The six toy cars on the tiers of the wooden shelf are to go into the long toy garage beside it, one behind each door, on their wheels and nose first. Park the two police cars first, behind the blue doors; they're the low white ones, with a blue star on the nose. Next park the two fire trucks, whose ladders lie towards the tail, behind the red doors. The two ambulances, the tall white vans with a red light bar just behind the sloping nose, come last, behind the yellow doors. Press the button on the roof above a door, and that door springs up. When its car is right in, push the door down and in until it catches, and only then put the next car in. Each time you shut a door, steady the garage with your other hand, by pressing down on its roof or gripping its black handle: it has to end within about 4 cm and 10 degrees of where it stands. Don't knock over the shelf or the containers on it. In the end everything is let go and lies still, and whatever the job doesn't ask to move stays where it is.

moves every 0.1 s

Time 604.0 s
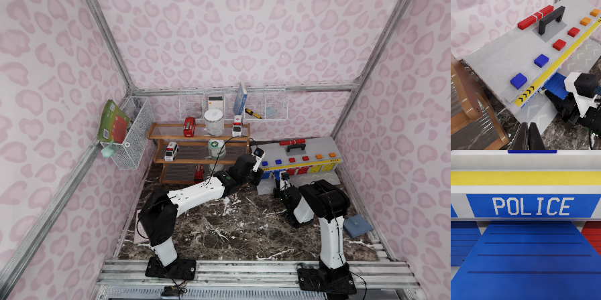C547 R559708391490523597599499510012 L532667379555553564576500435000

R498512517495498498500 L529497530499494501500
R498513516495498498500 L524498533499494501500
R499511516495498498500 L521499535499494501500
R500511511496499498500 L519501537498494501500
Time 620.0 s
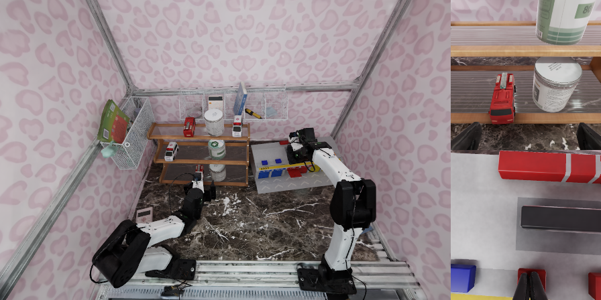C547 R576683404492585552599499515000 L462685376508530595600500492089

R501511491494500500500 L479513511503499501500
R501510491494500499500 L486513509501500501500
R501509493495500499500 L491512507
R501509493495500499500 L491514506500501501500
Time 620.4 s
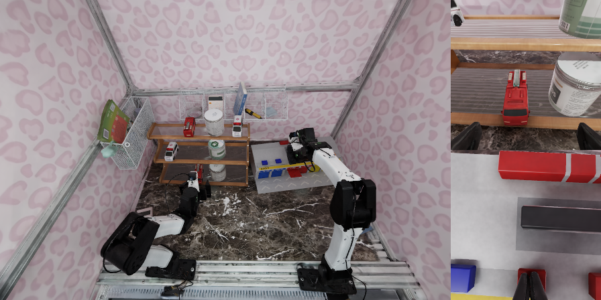C547 R576683404492585552599500515000 L456689380504529595600500496089

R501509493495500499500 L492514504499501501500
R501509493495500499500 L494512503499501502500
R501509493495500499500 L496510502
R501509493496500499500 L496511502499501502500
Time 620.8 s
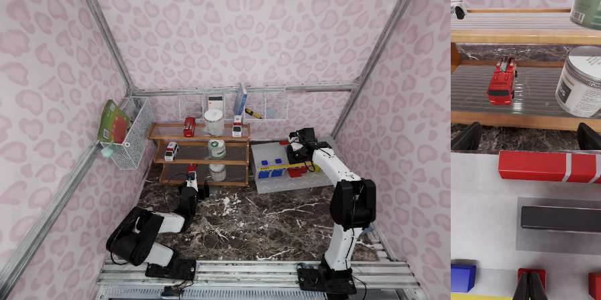C547 R576683404492585552599500515000 L454692381503530595600501497089

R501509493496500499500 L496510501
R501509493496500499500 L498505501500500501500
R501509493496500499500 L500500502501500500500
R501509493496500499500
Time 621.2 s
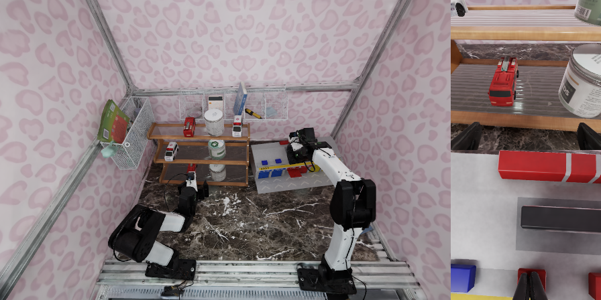C547 R576683404492585552599500515000 L453693382502531595600501497089

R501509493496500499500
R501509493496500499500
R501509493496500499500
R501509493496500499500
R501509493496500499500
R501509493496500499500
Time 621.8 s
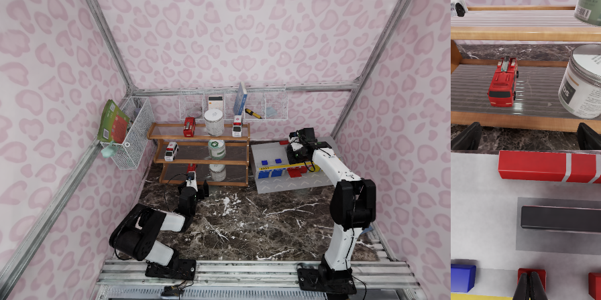C547 R576683404492585552599500515000 L453693382502530595600501497089

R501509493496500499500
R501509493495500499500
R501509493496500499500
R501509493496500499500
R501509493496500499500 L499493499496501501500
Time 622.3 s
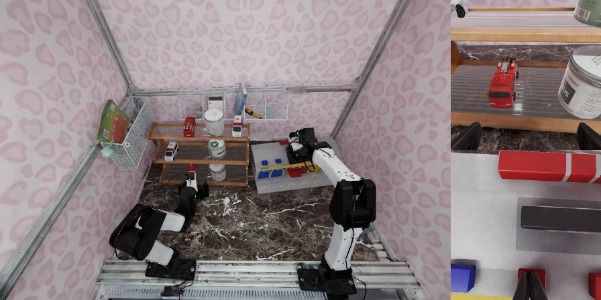C547 R576683404492585552599500515000 L453692382502530595600501497089

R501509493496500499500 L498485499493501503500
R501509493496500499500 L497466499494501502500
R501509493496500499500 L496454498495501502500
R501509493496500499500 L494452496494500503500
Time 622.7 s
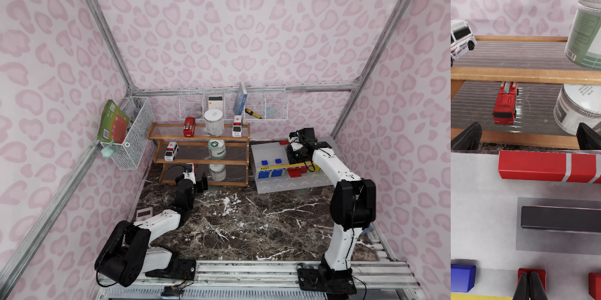C547 R576683404492585552599500515000 L454679384503528596600500497089

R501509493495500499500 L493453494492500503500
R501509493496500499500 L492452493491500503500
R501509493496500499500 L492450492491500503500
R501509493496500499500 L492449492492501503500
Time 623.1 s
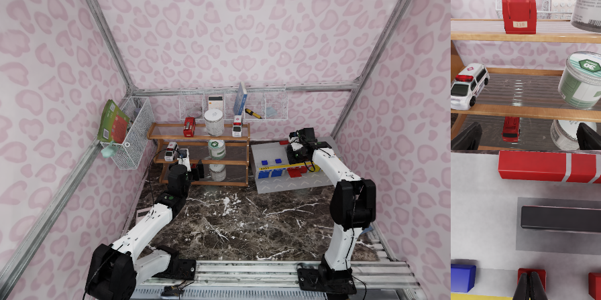C547 R576683404492585552599500515000 L452653385503526597600500497089

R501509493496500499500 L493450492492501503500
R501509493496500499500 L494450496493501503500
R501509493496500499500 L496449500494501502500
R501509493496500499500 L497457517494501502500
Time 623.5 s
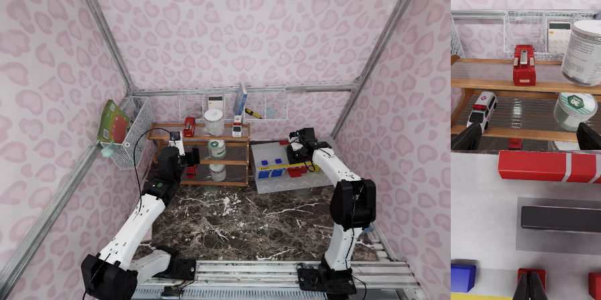C547 R576683404492585552599500515000 L451630387503524597600499497089

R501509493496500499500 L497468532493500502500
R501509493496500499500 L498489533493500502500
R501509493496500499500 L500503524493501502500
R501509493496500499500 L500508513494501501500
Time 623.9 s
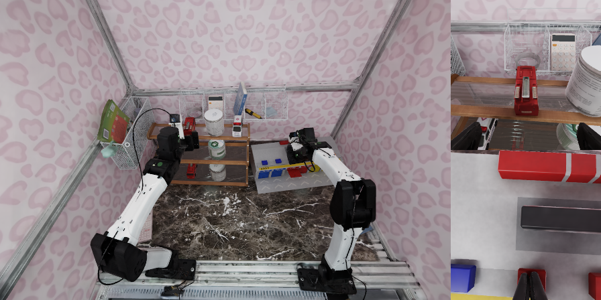C547 R576683404492585552599500515000 L451624398502528596600501498089

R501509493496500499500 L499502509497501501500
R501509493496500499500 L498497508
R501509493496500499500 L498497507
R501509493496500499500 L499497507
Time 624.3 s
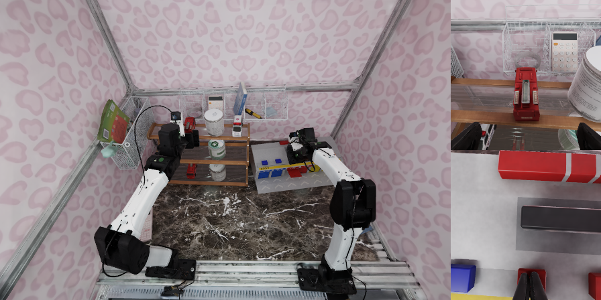C547 R576683404492585552599500515000 L451624401502529596600501497089

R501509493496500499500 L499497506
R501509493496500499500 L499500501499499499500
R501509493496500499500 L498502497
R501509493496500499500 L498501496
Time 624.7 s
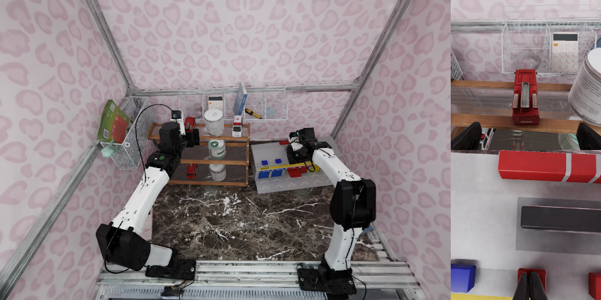C547 R576683404492585552599500515000 L451624403502529596600501497089

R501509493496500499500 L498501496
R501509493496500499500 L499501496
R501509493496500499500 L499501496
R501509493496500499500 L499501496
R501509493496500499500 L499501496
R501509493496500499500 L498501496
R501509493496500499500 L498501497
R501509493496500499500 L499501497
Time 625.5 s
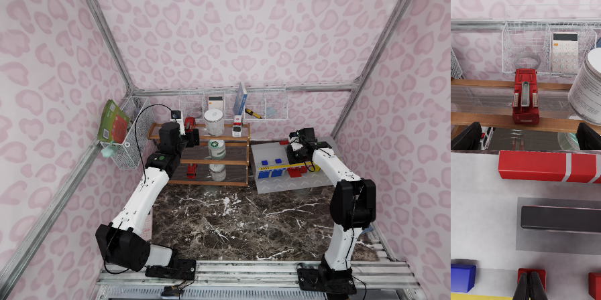C547 R576683404492585552599500515000 L451624402502530595600500498089

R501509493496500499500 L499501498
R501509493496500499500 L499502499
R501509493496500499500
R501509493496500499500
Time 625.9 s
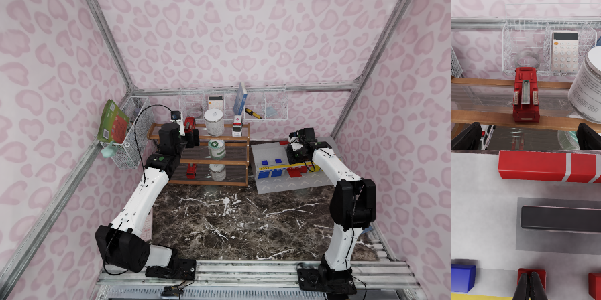C547 R576683404492585552599500515000 L451625402502530595600500498089

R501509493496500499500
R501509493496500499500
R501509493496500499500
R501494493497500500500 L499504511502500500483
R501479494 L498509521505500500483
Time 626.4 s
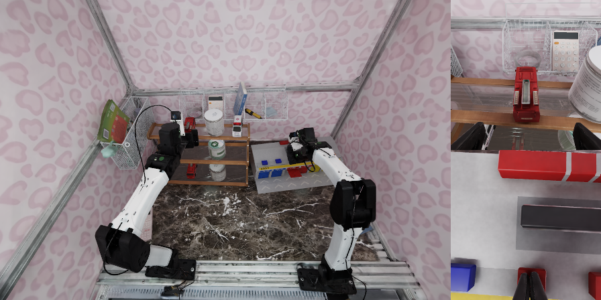C547 R576683403492586550599500515000 L451625402502530595600500498077

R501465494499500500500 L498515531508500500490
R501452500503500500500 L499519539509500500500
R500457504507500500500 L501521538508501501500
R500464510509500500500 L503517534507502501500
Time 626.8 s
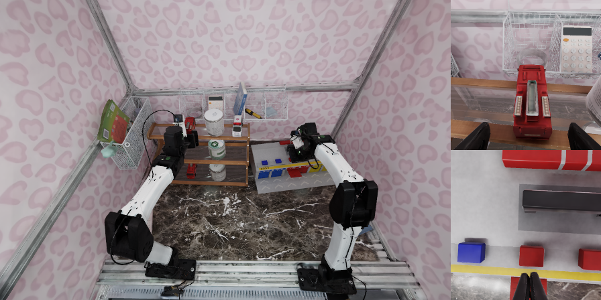C547 R576678399493590543599501515000 L449634411499527596600500501072

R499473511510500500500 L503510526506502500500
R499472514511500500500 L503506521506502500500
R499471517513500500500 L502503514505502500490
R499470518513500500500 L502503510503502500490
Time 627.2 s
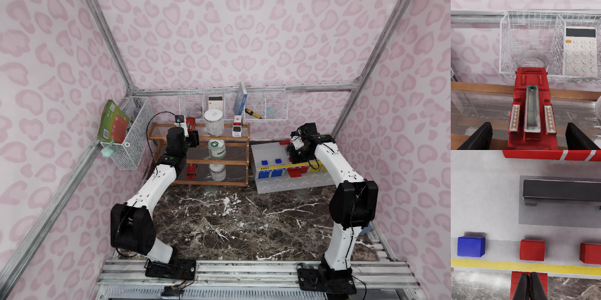C547 R576678398493591541599501515000 L450636415499523597600500501066

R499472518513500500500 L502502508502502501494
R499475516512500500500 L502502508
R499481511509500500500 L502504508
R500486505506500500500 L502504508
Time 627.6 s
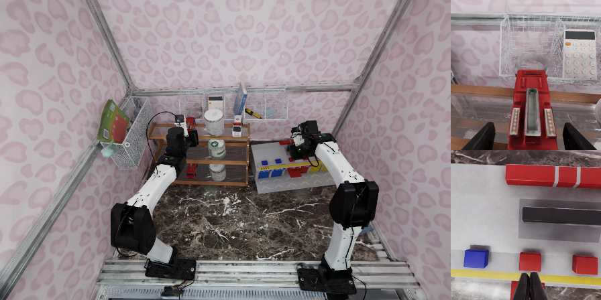C547 R576674402492587548599500515000 L450636416500522598600500500063

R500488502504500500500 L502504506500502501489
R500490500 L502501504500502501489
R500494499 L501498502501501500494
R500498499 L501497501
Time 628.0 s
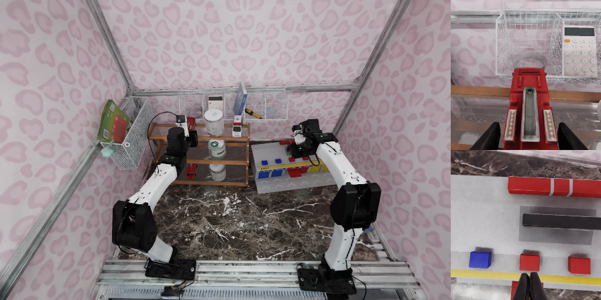C547 R576671402492585551599500515000 L450637417501522598600501499052

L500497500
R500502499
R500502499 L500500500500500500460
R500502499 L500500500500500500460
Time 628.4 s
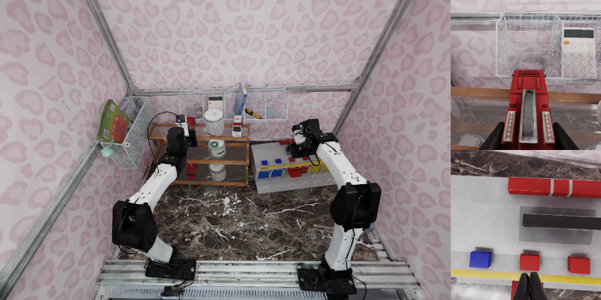C547 R576671402492585551599500515000 L450637417501521598600500498041

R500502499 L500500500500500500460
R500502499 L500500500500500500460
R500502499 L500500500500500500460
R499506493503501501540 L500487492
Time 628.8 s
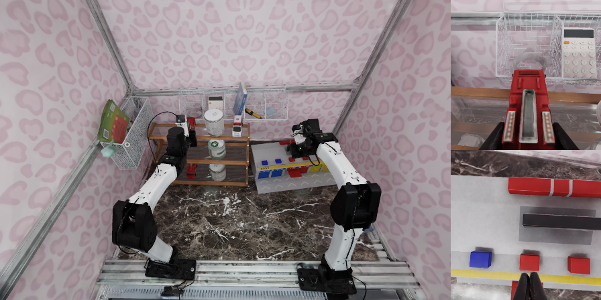C547 R576671402492585551599500515000 L450637417501521598600500498041

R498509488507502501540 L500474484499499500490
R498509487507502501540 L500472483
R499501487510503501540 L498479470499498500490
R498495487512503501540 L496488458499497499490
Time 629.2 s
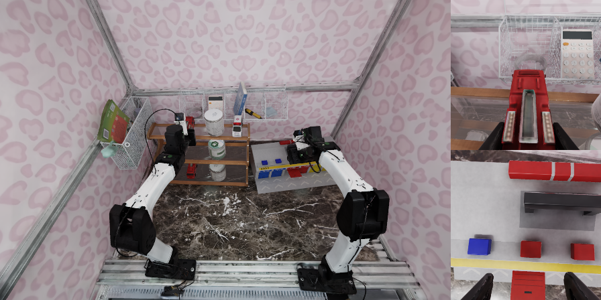C547 R576673396493583556599499514073 L449633414501524597600501499041

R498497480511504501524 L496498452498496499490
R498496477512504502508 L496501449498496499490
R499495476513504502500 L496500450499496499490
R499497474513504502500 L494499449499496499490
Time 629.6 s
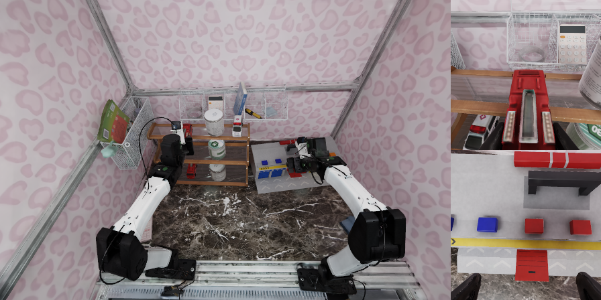C547 R576672386494576564599498512088 L449633399499525597600501500041

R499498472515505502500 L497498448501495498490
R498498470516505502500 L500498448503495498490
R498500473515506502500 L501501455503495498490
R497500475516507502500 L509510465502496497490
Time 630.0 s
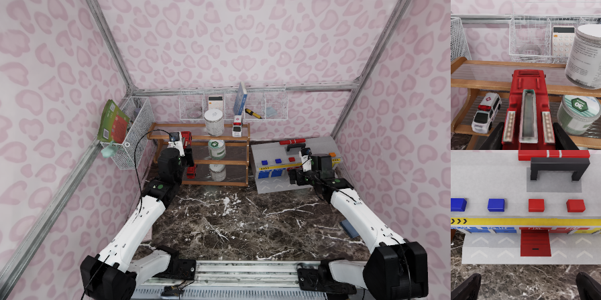C547 R575671375495568573599497510088 L450632385499521598600500501041

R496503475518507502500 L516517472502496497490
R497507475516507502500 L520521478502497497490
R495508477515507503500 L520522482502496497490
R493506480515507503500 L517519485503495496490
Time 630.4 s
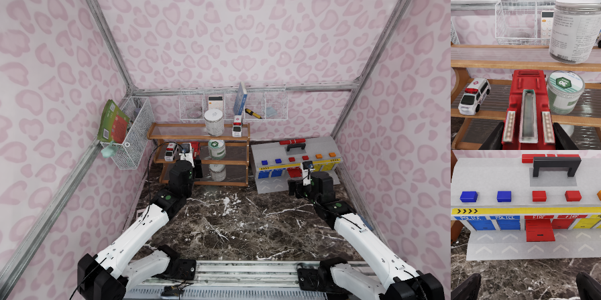C547 R572673363497555583600497506088 L460641378501523597600501499041

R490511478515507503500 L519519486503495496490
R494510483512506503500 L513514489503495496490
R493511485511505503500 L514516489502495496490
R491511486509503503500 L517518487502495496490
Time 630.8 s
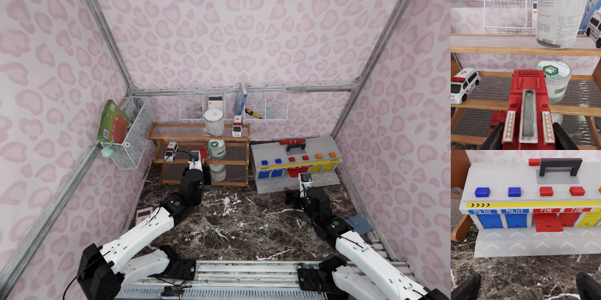C547 R568676357497547588600497505088 L466647374501523597600500498041

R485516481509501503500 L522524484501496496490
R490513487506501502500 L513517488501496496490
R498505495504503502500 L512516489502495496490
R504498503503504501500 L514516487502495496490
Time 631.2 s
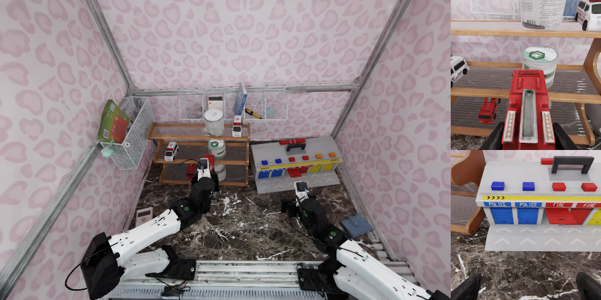C547 R563679352493541591600497509088 L475655370503524597600499498041

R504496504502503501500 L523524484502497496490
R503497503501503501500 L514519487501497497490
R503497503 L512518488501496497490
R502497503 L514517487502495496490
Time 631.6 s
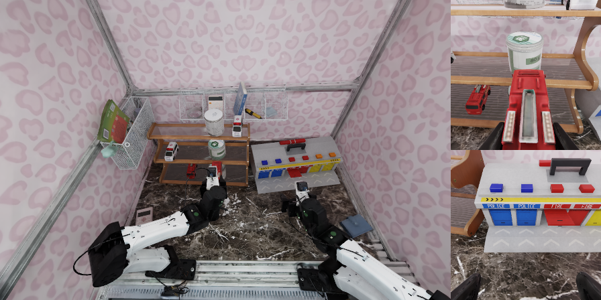C547 R563678352494541591600497508088 L481662366504525597600499496041

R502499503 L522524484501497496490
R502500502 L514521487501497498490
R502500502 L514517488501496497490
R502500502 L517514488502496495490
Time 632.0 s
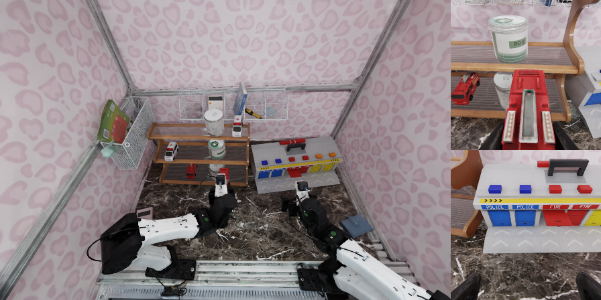C547 R563678352495540591600497507088 L489669362506525597600499494041

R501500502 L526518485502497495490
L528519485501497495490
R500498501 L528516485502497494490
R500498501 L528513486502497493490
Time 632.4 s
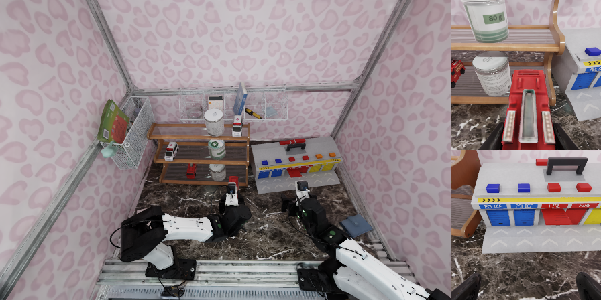C547 R563679352496541591600498506088 L501680357508527596600499492041

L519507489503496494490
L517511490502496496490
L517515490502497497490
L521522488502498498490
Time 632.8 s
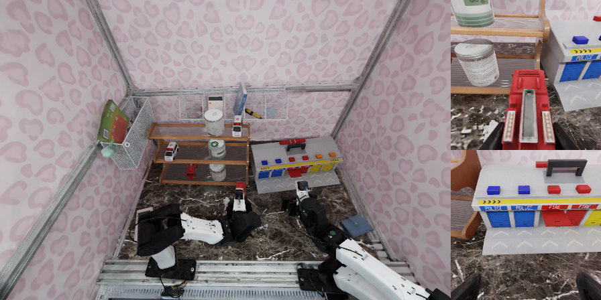C547 R563678352495540592600498506088 L508687354510528595600497491041

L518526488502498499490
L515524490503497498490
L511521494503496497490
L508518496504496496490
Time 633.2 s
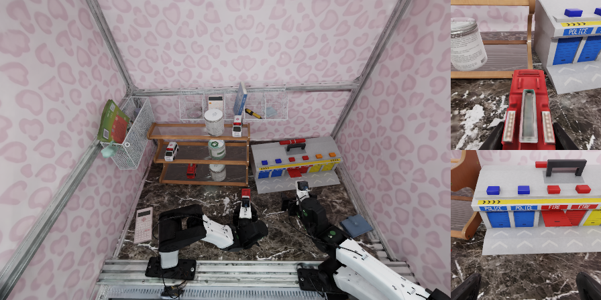C547 R564678352496540592600498506088 L513698351510529595599498490041

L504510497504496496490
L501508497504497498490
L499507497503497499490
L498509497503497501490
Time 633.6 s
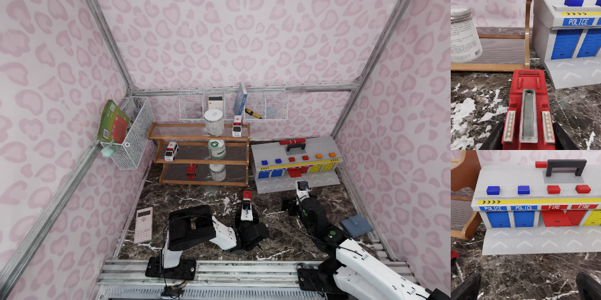C547 R564678352496540592600498506088 L515703351511529595599496490041

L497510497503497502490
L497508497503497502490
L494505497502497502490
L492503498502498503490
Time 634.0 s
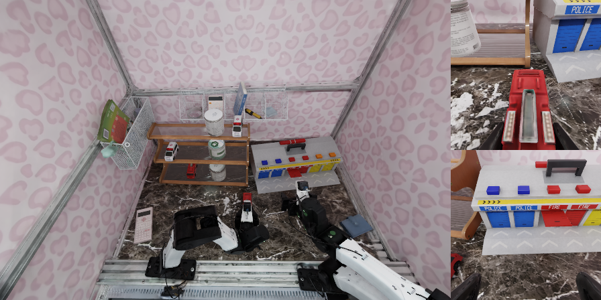C547 R564678352496540592600498506088 L515707351510529595599497490041

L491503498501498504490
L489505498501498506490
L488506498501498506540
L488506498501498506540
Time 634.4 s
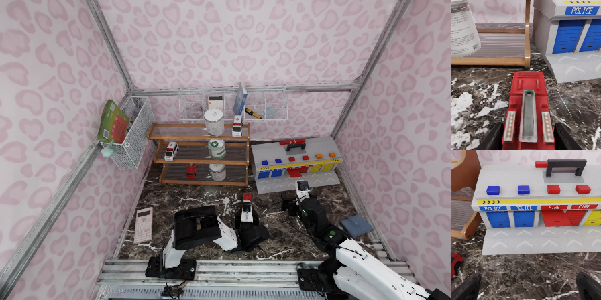C547 R564678352496540592600498506088 L515706351510529595599497490061

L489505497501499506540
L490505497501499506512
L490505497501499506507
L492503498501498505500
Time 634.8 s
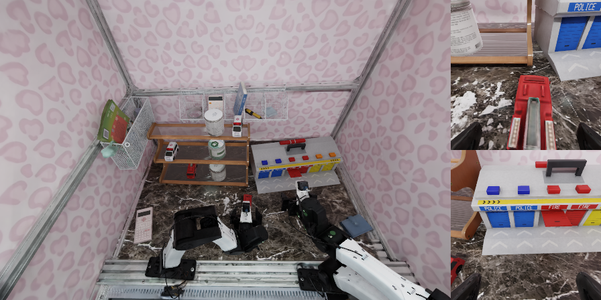C547 R564678352496540592600498506088 L513707350510529595600499490088

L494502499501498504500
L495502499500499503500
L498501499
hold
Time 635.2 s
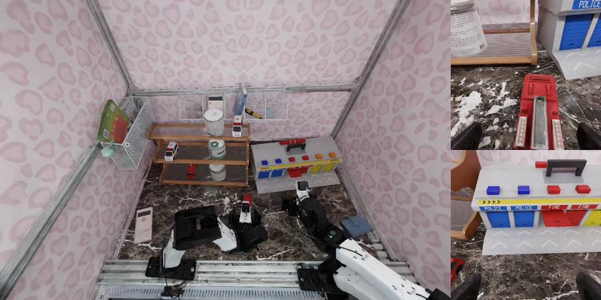C547 R564678352496540592600498506088 L512708350507529595600502492088

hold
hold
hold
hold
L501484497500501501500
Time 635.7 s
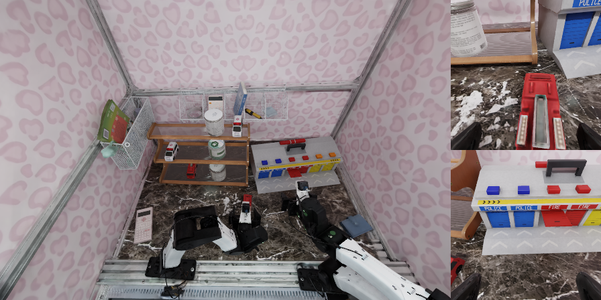C547 R564678352496540592600498506088 L512708350507529595600504491088

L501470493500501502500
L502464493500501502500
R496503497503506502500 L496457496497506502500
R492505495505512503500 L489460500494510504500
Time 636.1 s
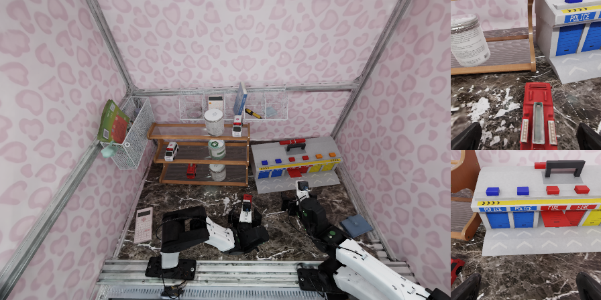C547 R562678352496539592600499505088 L511699348510530595599506488088

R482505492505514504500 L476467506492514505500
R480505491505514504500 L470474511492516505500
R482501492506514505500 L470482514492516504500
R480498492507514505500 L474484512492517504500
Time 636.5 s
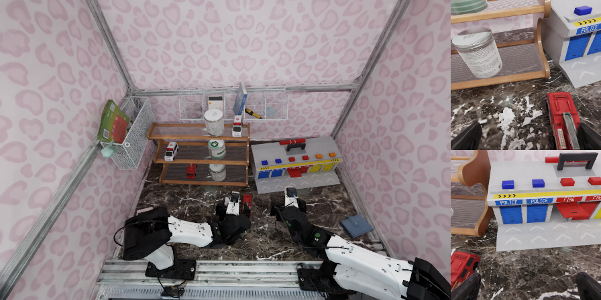C547 R553682349499538592600499501088 L501691351516536592598508480088

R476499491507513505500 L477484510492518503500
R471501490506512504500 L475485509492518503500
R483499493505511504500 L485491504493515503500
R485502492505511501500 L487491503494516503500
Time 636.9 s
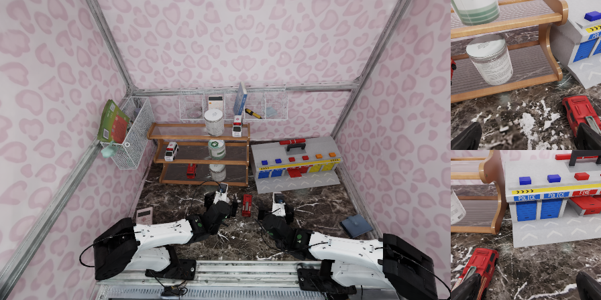C547 R541684345503535594600502496088 L490684356525543587595507469088

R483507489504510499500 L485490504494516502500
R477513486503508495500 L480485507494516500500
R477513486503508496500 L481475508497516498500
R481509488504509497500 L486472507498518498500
